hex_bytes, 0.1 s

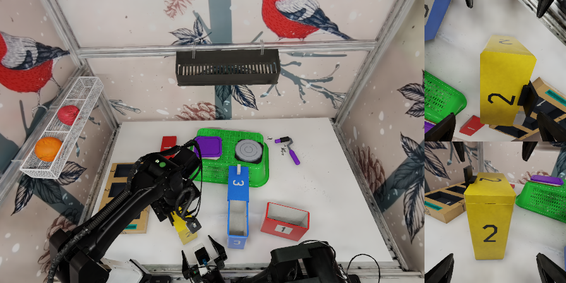R -69 803 214, -46 16 87, 88 -4 48, 90. L -126 706 312, -2 100 10, -81 4 -58, 90. Camera 894, -2 78 63, 100 3 0

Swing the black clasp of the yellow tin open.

80281684A8107EE8290007E17FA7CC7F282867D205
